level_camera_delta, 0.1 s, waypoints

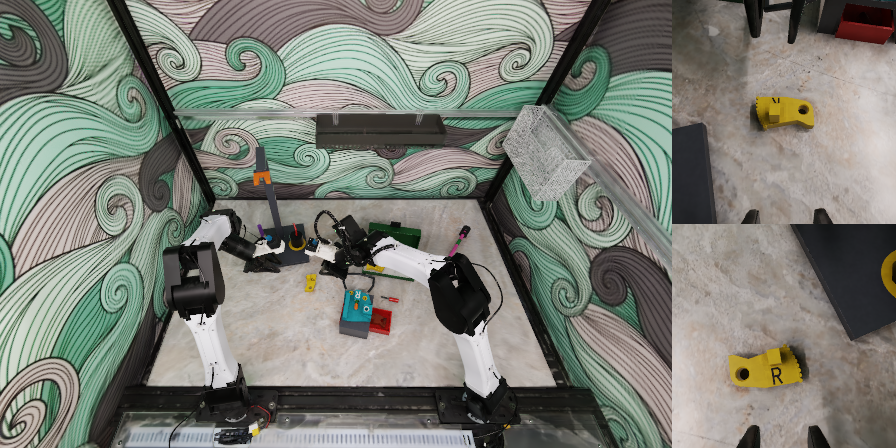R -42 794 484, -62 78 13, 21 0 98, 26. L -186 777 484, 74 67 -6, -6 -3 -100, 29. Camera 879, 0 77 64, 100 0 0

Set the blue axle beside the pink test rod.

R550495505498539498499 L542532505505498500501
